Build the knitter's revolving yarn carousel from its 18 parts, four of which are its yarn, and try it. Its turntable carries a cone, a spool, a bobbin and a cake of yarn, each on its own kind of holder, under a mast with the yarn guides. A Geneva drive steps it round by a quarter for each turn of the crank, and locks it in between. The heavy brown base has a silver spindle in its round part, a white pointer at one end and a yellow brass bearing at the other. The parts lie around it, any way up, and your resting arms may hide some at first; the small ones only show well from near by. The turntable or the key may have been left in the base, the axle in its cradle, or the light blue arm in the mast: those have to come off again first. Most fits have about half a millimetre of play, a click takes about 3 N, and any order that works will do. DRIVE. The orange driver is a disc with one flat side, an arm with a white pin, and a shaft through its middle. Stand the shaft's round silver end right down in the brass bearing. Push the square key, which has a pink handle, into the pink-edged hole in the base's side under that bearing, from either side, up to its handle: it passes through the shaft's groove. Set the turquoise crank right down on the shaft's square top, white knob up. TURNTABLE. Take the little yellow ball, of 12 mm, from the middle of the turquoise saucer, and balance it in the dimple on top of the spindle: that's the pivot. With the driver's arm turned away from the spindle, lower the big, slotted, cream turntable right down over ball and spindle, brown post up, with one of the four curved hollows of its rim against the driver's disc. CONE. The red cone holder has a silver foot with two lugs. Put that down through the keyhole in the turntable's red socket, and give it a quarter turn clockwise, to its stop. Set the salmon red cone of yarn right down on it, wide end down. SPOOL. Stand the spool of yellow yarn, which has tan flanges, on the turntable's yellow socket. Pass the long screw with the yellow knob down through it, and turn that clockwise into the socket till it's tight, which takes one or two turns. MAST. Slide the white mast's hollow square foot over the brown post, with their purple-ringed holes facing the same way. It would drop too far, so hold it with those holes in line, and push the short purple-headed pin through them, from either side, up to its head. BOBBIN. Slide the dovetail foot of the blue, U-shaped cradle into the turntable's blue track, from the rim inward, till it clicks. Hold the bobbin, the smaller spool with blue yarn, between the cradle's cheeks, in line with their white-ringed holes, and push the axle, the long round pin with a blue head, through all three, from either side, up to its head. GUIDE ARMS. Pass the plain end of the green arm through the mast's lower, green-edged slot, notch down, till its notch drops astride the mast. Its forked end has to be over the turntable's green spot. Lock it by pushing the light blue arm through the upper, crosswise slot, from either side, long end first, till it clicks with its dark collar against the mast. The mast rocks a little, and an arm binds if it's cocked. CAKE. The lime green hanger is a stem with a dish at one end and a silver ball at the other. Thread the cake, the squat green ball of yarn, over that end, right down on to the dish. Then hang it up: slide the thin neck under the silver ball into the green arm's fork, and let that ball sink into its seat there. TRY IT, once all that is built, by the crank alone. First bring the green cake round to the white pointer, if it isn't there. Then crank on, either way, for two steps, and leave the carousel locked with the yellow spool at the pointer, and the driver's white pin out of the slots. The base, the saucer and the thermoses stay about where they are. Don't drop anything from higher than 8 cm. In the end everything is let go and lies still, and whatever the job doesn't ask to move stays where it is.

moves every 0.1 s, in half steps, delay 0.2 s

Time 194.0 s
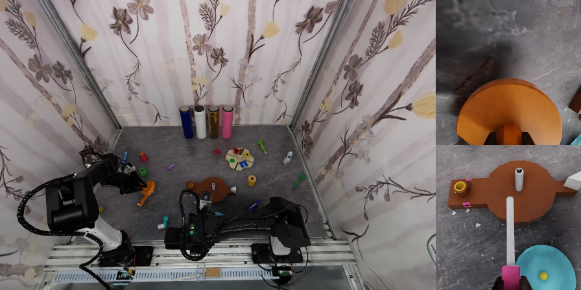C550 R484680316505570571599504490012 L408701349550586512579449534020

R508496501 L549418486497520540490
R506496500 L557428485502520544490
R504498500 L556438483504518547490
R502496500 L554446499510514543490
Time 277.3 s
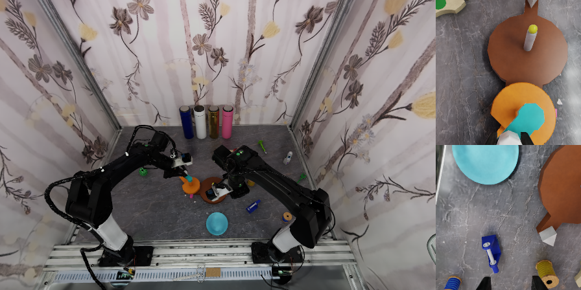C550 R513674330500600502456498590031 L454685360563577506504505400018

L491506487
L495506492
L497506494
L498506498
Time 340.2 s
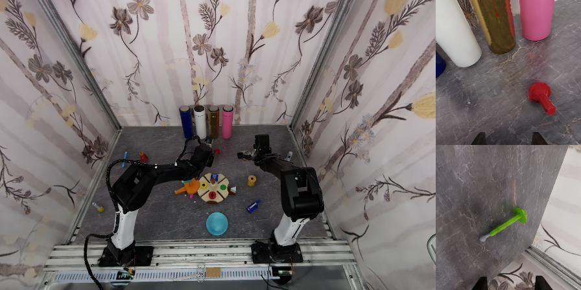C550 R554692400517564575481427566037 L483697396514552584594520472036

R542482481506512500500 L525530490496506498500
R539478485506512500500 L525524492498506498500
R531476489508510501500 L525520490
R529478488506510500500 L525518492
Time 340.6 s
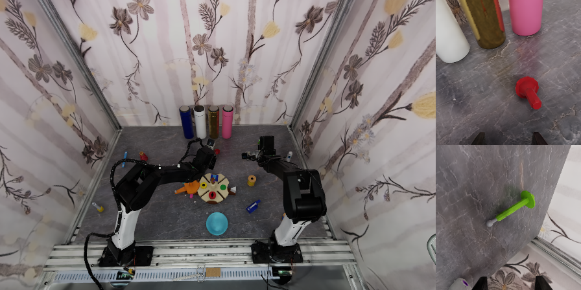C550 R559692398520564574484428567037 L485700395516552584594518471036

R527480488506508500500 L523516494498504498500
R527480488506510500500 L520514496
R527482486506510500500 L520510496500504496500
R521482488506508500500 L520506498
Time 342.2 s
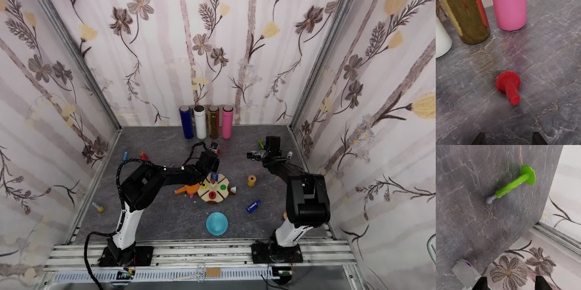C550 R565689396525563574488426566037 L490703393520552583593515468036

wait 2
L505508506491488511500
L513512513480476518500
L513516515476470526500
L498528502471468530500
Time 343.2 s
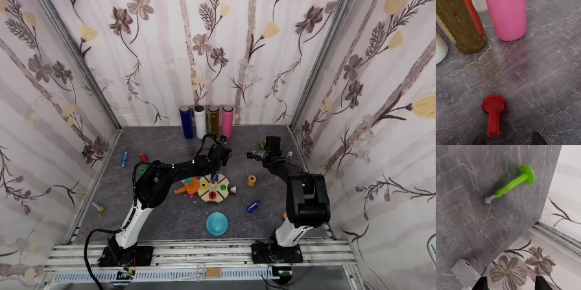C550 R565689396525562574488426566037 L499701398508559580595519477036

L478516526503494506500
L482504527508494503500
L486502525510496503500
L486506523510496503500
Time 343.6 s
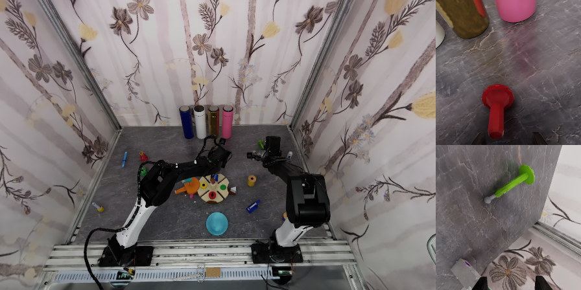C550 R565689396525562574488426566037 L497708400504561579595522478036

L484510523508496505500
L482512521508496505500
L481510516506496504500
L483504513504496504500
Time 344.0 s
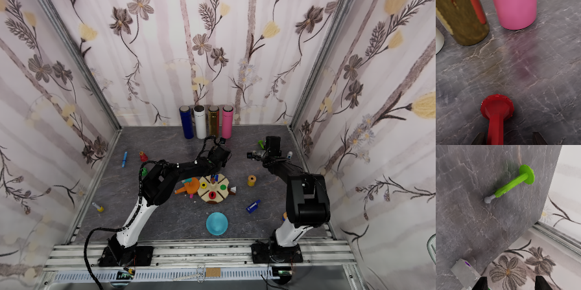C550 R565689396525562574488426566037 L498709403505558581595521479036

L483504509503496506500
L481506506501496506500
L482506504501496506500
L482508504500496506500
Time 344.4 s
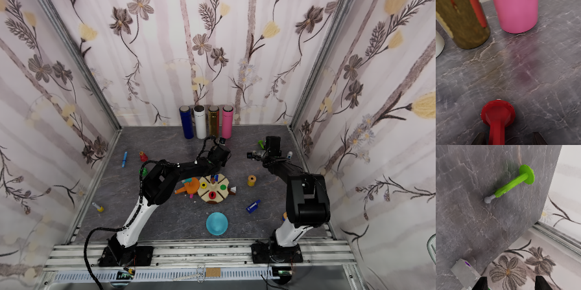C550 R565689396525562574488426566037 L498709404506557582595521479036

L482508502500496506500
L486510501500498506500
L490510499
L494510496
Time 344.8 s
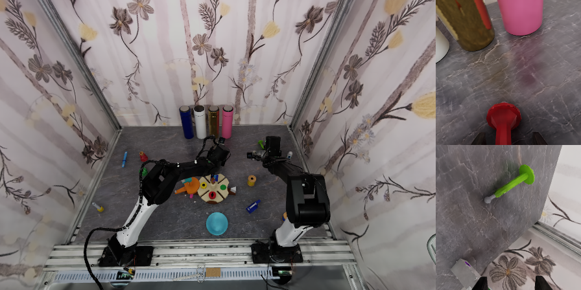C550 R565689396525562574488426566037 L496709405504556583596522480036

L496510496
L498506496
hold
hold
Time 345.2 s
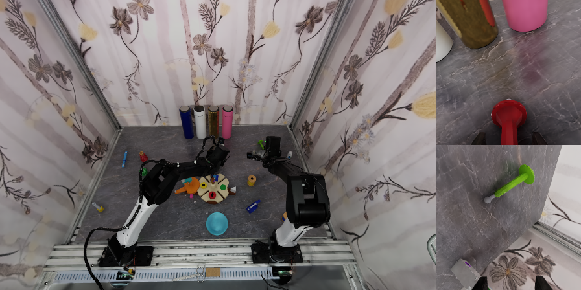C550 R565689396525562574488426566037 L495710405503556583595524481036

hold
R485496485500498506500 L502500500500500498464
R472490472499498514500 L502498500500500498464
R458478448500496520500 L502498500500500498484
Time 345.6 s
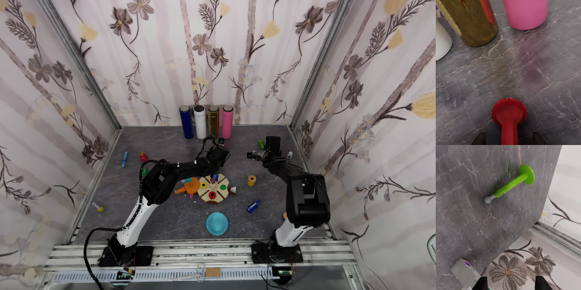C550 R565689396525562574488426566037 L495710404502556582595524481026

R447468433502494524500 L502498500500500498489
R442468425502492528500 L502498500500500498489
R442476421500490528500 L500496496498500500489
R445486417498490530500 L499494494494500500490
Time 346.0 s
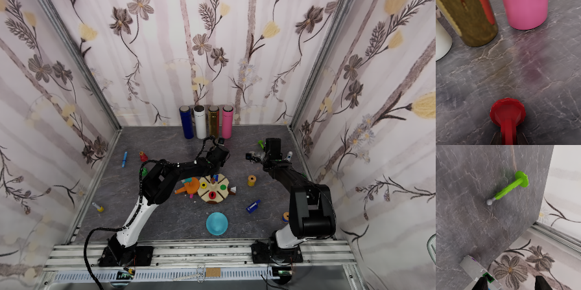C550 R561684389520561577493423563037 L495710404502557582595524481012

R445494415496490530500 L497490492492500501490
R459502438494492522500 L497490492492500501490
R459506436494492524500 L500476482488498497490
R458510430492492525500 L504462474483496491490
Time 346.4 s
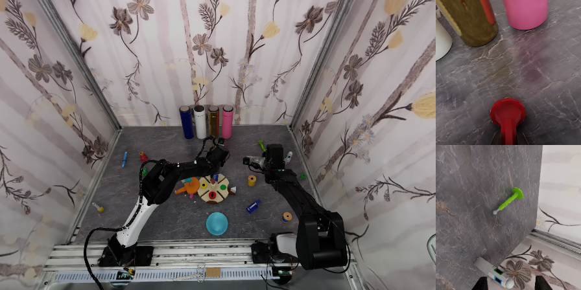C550 R554677378509559580500420559037 L495710404502557582595524481012

R451510414494490528500 L509450465479496486490
R461504435494492522500 L511450467481498488490
R461510435494492526500 L515442461479496482490
R460520430492490529500 L522432456480494474490
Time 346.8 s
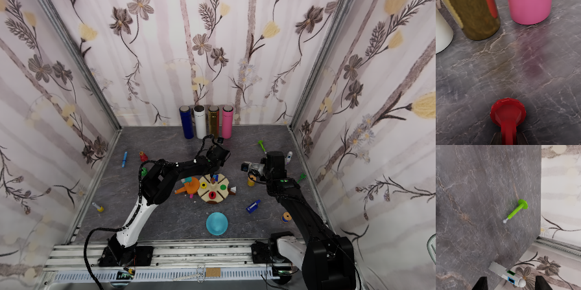C550 R549675368500558581506419558037 L494709403501561579596521482011

R451524416491488531500 L528422448478494470490
R441520415495484538500 L535412439475490464490
R433518418494482544500 L537400437475488460490
R447524437491484537500 L531404446481488464490
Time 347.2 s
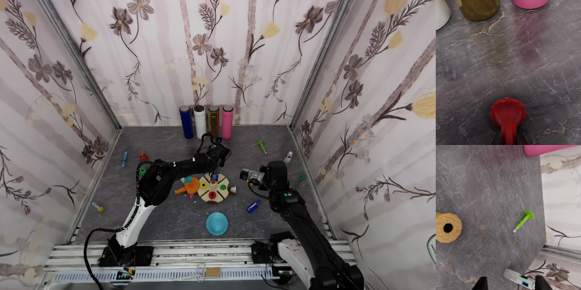C550 R544675357489556582513419557037 L495707397503570572598512484011

R441526443489482539500 L523404440477486466490
R434526444489480541500 L520404431473482466490
R427532438486476543500 L517402419467478463490
R427530438484476545500 L514396407465476463490
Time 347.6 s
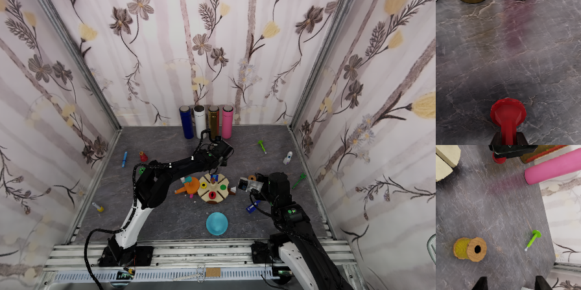C550 R536675348473550582523421557037 L499700390508577563600497490011

R431524438484476545500 L508394400465474465490
R433524438482474545500 L502396400463472467490
R452520456483482533500 L498416424472478476490
R470508475490488521500 L490420423472476478490
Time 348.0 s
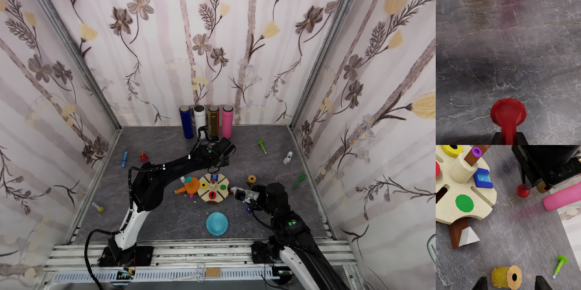C550 R526680338453546575531429563037 L502691379513585551598483503011

R485498491495494512500 L485420414470474479490
R490498495498496506500 L488424425475480482490
R492498497 L489412419474478480490
R492498497 L485406412472476480490
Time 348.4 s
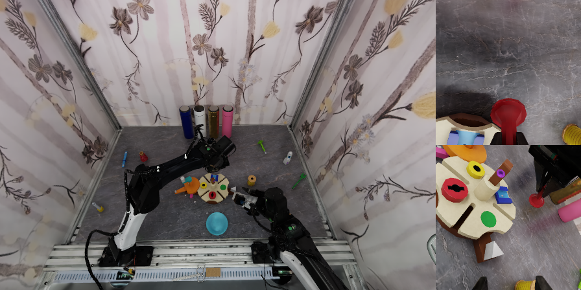C550 R523681335445545571534435568037 L501686371514591540596477518011

R494498498 L484416424475478484490
R494500498 L479416418473476486490
L473416409471474486490
L473424417475476488490
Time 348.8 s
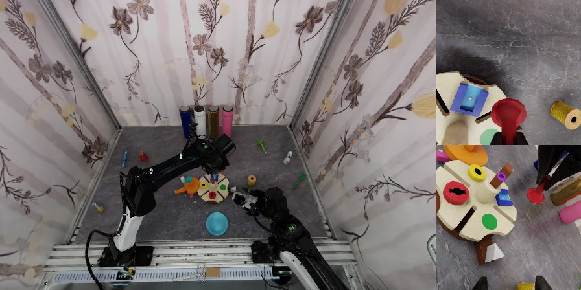C550 R522681334444545570534436568037 L501678362517594531591474531011

L467420411473474490490
L466416407471472490490
L467426417475476492490
L463438415472478498490
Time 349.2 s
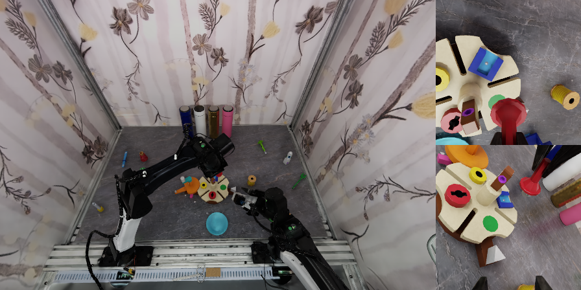C550 R522681334443544570534436569037 L499672354517596521586475545011

L461448414470476501490
L470486427469482509490
L477516442471486516490
L484526456477492516490
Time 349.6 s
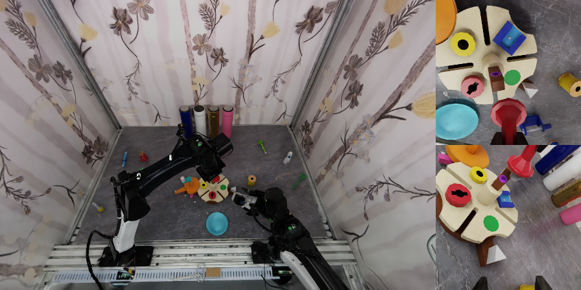C550 R522681334443545569534436569037 L496668346516598511580481557011

L487540467480496518490
L488538471483498517490
L486532473485498513490
L484528473487498513490
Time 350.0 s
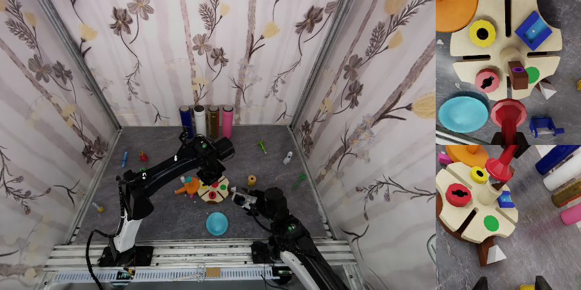C550 R522681334443545569534436569037 L496673344510599504578490561011

L484526475487500513490
L488522477489500511490
L488522477489500511490
L486520477489500511490
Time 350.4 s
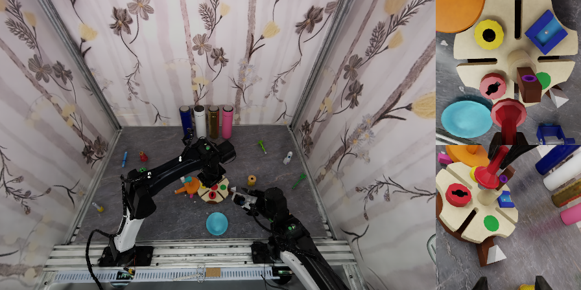C550 R522681334443545569534436569037 L496678343506600501578495562011

L488518477489500509490
L488516477489500509490
L488510477489500509490
L488506477491500507490
